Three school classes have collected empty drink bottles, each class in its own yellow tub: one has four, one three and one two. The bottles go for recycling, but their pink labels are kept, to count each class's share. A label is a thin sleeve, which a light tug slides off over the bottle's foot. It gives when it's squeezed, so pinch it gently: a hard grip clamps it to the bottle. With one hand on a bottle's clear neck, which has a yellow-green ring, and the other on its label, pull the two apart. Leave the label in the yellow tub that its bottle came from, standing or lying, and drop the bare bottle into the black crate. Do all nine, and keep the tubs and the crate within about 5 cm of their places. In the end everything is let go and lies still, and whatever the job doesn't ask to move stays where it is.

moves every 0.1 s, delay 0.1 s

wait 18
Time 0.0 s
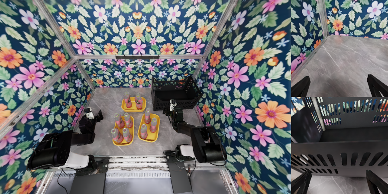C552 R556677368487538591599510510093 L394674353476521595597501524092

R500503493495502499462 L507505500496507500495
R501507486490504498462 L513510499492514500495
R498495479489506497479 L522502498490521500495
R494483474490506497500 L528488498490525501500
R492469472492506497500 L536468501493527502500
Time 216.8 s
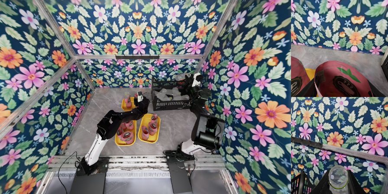C552 R582605389472464589596482524028 L487670393470516594595506529063

L501499502
L501499502
L501499501
hold
hold
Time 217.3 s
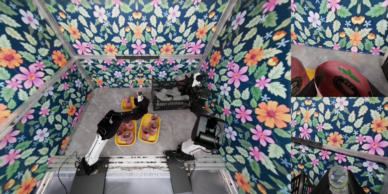C552 R582605389472464589596482524028 L487670393470515594595506530063

R500501500500500500527 L501499501500501500516
R500501500500500500527 L501499501500501500516
R500501500500500500523 L501499501500501500511
hold
hold
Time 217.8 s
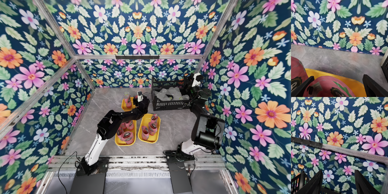C552 R582606389472465589596482524054 L487670393470515594595506530078

hold
R491505499497501500500 L503493491
R483509498494502500500 L504486482499500500500
R471512495491502500500 L507480475499501500507
R460508492491502500500 L507475470499502500507
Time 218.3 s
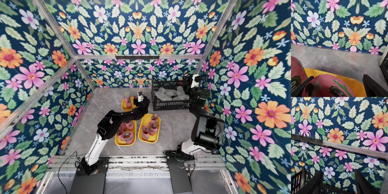C552 R580610389472469591596484524054 L488670392471516594596506528079

R461504490492503500500 L504470471
R463507491491504500500 L501469475500504499500
R466512492490505500500 L498471477498506500500
R465514492489505501500 L498475478497509501500
R464514492489505500500 L501468478497513501500
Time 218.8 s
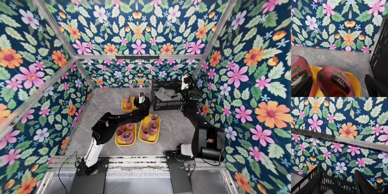C552 R562613386470478593595486527054 L492662383478517596597505522084

R464512491490505500500 L503462476496517501500
R465512491490506500500 L503459474496519502500
R465513491491506500500 L500454476497520502500
R466512491491506500500 L498455478497520503500
R467511491492506500500 L496458481497520504500
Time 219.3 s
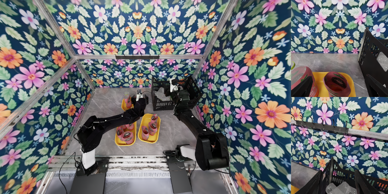C552 R544619382471490595595489528054 L492646376497519598600502503084

R481506493494506500500 L496474486497515504500
R481503493495506501500 L492476488497514505500
R476502493496505501500 L489475489497515506500
R466502492495504502500 L486468488497517506500
R474498494497503502500 L487471489499513504500
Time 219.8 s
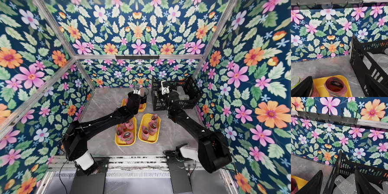C552 R531625380473500596596490527054 L492633373515521597599503484084

R476500498496504502500 L487468488500514503500
R474498499496504503500 L488467489500516503500
R464497497496503504500 L485460489500518503500
R472494497498502504500 L486462490501514502500
R474495498498503504500 L487455489503515501500
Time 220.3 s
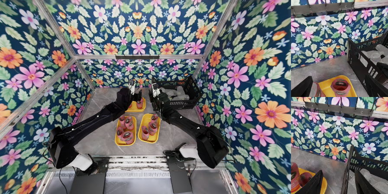C552 R517631377473508596595490528054 L485623372529523593595505469084

R472496499497504505500 L486456487504517501500
R463497499496503505500 L482454487504519501500
R470495498497502505500 L484460488504515501500
R473497499497503504500 L485458486505516500500
R471498499497504504500 L485461484506518501500
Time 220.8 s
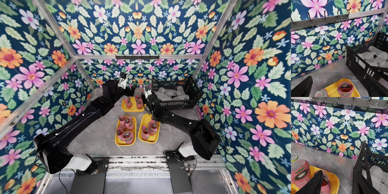C552 R504636376474514595596492527054 L478608372544521587589506454084

R461500498497503505500 L481460483506520501500
R470498498497502505500 L483465485506515500500
R472499499497502504500 L486466481507516500500
R470499499497503505500 L486469478508518501500
R460500499497502505500 L482468478509520501500
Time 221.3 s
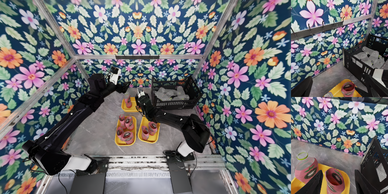C552 R492641376475519595596493527054 L471601371556519580581508441084

R468500497497501504500 L484470481508515500500
R470502498497502504500 L487474476509517500500
R469501499497502504500 L488479472510519501500
R460502499496502504500 L484482470511521502500
R469501497497501504500 L486486475509515501500
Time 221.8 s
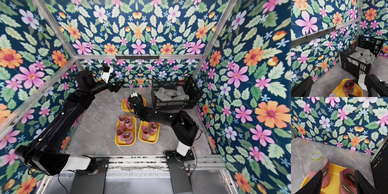C552 R479646375474523594596496527054 L462596369569514571570511429084

R470502497497501503500 L489500470510518502500
R469501499498501504500 L488513466511521502500
R469498500499501504500 L489514468511519502500
R479496498499500503500 L490517470511517502500
R491493497 L498519467512517502500
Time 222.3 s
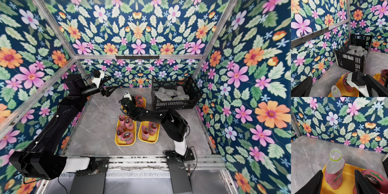C552 R466651375473527592596497529054 L454600363580511560558516420084

R497488499500502503500 L499526464511516502500
R497486500501502504500 L499517471510512501500
R496486499501502504500 L501518473509511501500
R496486499501501504500 L504519473509510501500
R496488499501501503500 L504525472507510501500
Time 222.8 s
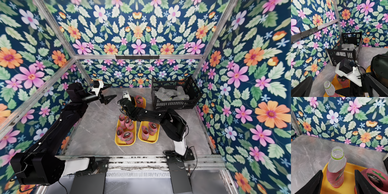C552 R466651375474527592596498528054 L453611355587509548545521414084

R497494498 L503524475506508500500
R499497498 L501512482506506500500
L502509483506505500500
L502507484506505500500
L503511484504505501500
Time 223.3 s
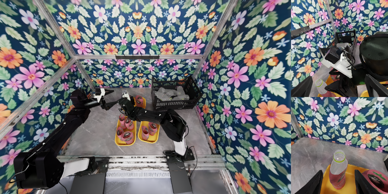C552 R465649374474527593596500527054 L454620350590507542539524411084

L503511485503504501500
L502509486503504500500
L503510486503503500500
L503509486502503500500
L503508487502503500500
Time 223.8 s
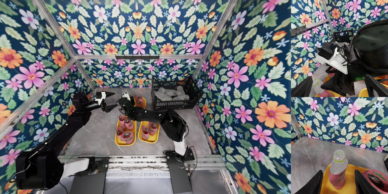C552 R465649374474527593596500527054 L455624348591507540537525411084

L502506487502503500500
L502505488502503500500
L502503489502503500500
L501501490
L501502490
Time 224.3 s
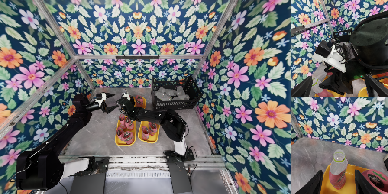C552 R465649374474527593596500527054 L455625347592506539536526411084

L501503490
L501503490
L501502492
L501500495
L500500498
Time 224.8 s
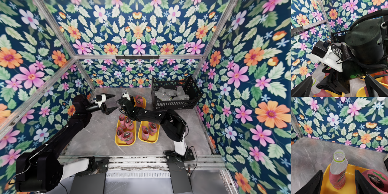C552 R465649374474527593596500527054 L455626345593506537535527410084

hold
hold
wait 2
R496502508500496500500
R493505517501492500500
R490510527501492500500
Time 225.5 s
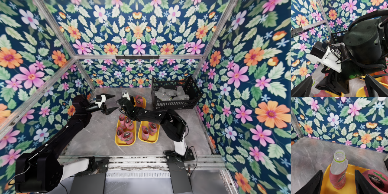C552 R464648375471526592595500530054 L455626344593506537534528410084

R490518536500493500500
R488524534499495499500
R488528528499496498500
R489522519499497498500
R491516514
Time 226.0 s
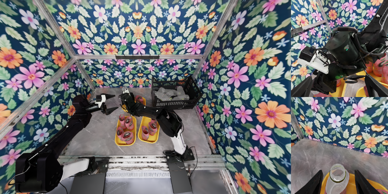C552 R462651386469526591595500532054 L455626344593506537534528410084

R493513512
R496514513
R498516512499499499460
R498517509499499499460
R498516506499499499465
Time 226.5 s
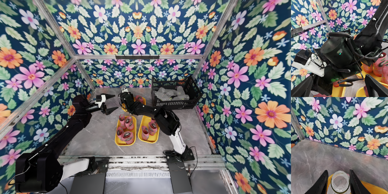C552 R460651388467525591594500534031 L455626344593506537534528410084

R498515505499499499474
R498515505499499499474
R498515504499499499474
R499515504
R500514502
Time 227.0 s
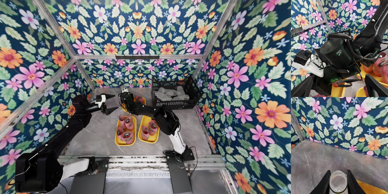C552 R459651389467524591594501534027 L455626344593506537534528410084

R501510501497500497490
R501506499496500495490
R501492499496500495490
R502477498496500495490
R502462498497500496490
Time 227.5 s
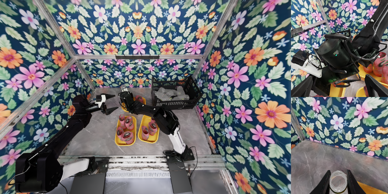C552 R459651390467526591594500534027 L455626344593506537534528410084

R503448498
R504444496501499500490
R505446495501498501490
R505456493503494501490
R504458491505490501490
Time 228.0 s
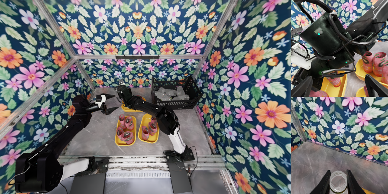C552 R457640391466529589593499536027 L455626344593506537534528410084

R505459487507484502490
R506457483509480502490
R507455477510476503490
R505451473512473504490
R505450467513471505490
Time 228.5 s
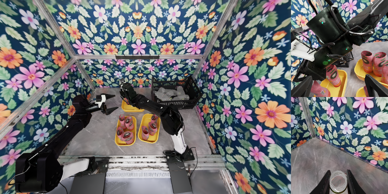C552 R458638389450530581584495554027 L455626344593506537534528410084

R504450463513470505490
R504451459513470505490
R505451456513470505490
R505454452513470505490
R506455450512469505490
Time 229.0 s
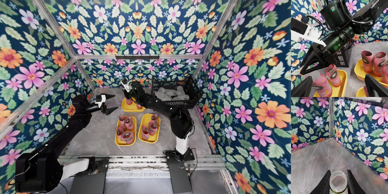C552 R461631378423524559559491580027 L455626344593506537534528410084

R506457448512469504490
R507459447511469504490
R508463445511469503490
R508468444509470502490
R507476455507478501490
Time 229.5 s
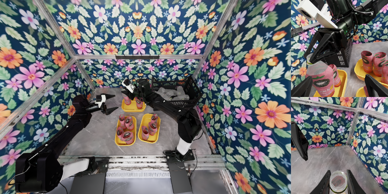C552 R463622366408517534532485594027 L455626344593506537534528410084

R507480458505479501490
R508482461505481501490
R510483463504482500490
R510480465504485501490
R509478467504487501490
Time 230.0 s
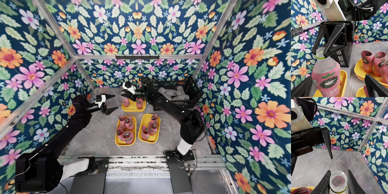C552 R464619357402516512509481598027 L455626344593506537534528410084

R508477471504489502490
R508477474504490501490
R508477477504491502490
R508476478504492502490
R508476478504492502490
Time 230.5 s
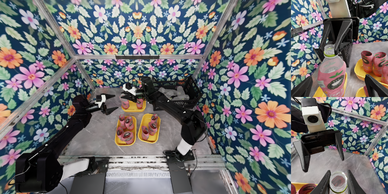C552 R464618351401516501498479598027 L455626344593506537534528410084

R508477479504493502490
R508477482504495502490
R508479484503497502490
R507480486502498502490
R507479487502498502490
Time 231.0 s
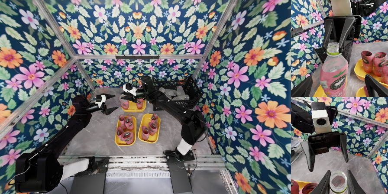C552 R464617349401515496493477597027 L455626344593506537534528410084

R507479487502499502490
R507479487502499502490
R506481489503499502490
R504488492
R501497497
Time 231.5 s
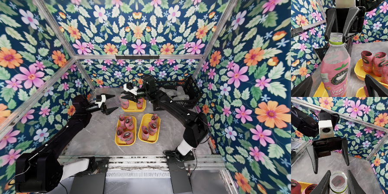C552 R466611345401513495492474596027 L455626344593506537534528410084

R499505500
R499506501
R498505502
R498505502
R499504502
